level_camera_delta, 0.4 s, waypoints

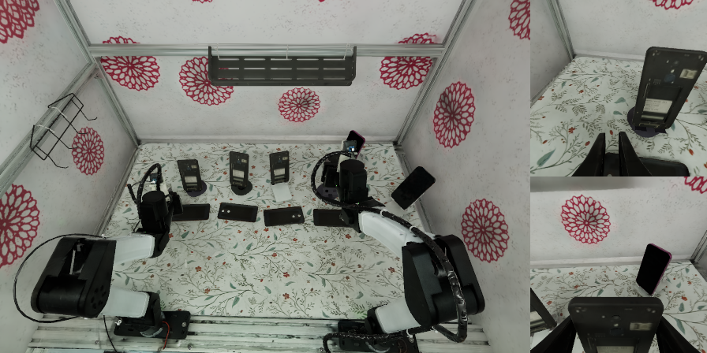R 217 655 580, 5 30 95, 100 3 -6, 70. L -340 742 541, -18 34 92, 98 3 18, 13. Camera 867, -2 78 63, 100 2 0

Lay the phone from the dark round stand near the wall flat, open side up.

R475559426464542541460 L613524429470531521496
